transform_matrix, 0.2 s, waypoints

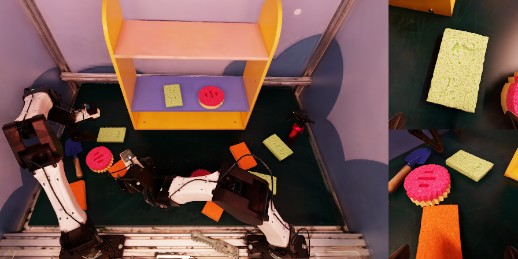R 248 206 86, 64 58 -50, 66 -75 -3, 95. L 436 397 72, 15 -57 -81, -97 -23 -2, 97. Camera -104 -4 857, 57 -2 -82, 0 -100 3
right matrix: 0.387 0.662 0.642 0.248 0.311 -0.749 0.585 0.206 0.868 -0.027 -0.496 0.086; gripper: 0.095
left matrix: 0.179 -0.972 0.150 0.436 -0.790 -0.233 -0.566 0.397 0.586 -0.017 -0.810 0.072; gripper: 0.097

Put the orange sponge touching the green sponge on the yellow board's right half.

right matrix: 0.388 0.694 0.606 0.225 0.351 -0.720 0.599 0.206 0.852 -0.020 -0.523 0.068; gripper: 0.096
left matrix: 0.166 -0.978 0.124 0.434 -0.740 -0.207 -0.640 0.388 0.652 0.014 -0.758 0.068
